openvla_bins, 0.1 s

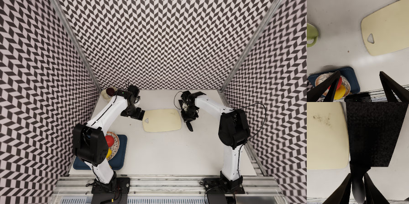R 240 135 826, 1 66 75, 99 -9 6, 26. L -123 97 751, 5 50 86, 97 20 -17, 88. Camera 794, -1 -63 -78

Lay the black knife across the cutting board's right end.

110 134 122 128 127 126 43 128 128 128 128 128 128 255
